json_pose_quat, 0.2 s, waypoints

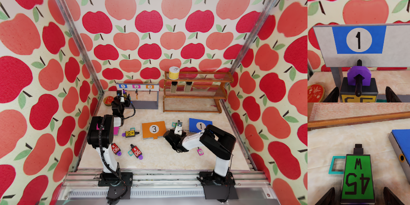R 314 -108 20, 83 -23 -51, -25 -97 2, 70. L 530 300 183, 100 -4 -6, -4 -100 0, 65. Camera -131 77 889, 64 0 -77, -1 -100 0
{"right": {"position": [0.314, -0.108, 0.020], "rotation": [0.071, 0.861, -0.106, 0.492], "gripper": 0.070}, "left": {"position": [0.530, 0.300, 0.183], "rotation": [0.015, 0.727, -0.016, 0.687], "gripper": 0.065}}

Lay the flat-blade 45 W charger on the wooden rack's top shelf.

{"right": {"position": [0.326, -0.108, 0.016], "rotation": [0.066, 0.860, -0.114, 0.493]}, "left": {"position": [0.530, 0.301, 0.183], "rotation": [0.016, 0.726, -0.016, 0.687], "gripper": 0.066}}
